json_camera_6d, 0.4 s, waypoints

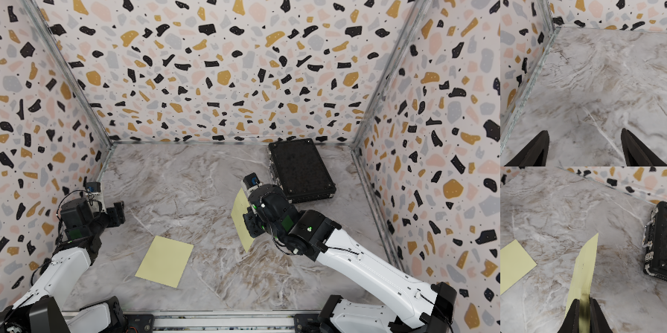R 6 120 720, -39 -7 92, 86 -38 34, 8. L -458 129 858, -14 -32 94, 99 -10 11, 70. Camera 887, 2 -64 -77
{"right": {"position": [0.006, 0.120, 0.720], "rotation": [-0.325, -0.922, -0.210, 0.861, -0.381, 0.337], "gripper": 0.008}, "left": {"position": [-0.458, 0.129, 0.858], "rotation": [-0.055, -0.942, -0.332, 0.989, -0.098, 0.114], "gripper": 0.070}}

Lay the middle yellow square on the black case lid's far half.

{"right": {"position": [0.008, 0.109, 0.728], "rotation": [-0.349, -0.916, -0.199, 0.851, -0.398, 0.341], "gripper": 0.000}, "left": {"position": [-0.459, 0.129, 0.858], "rotation": [-0.056, -0.942, -0.332, 0.989, -0.099, 0.114], "gripper": 0.070}}
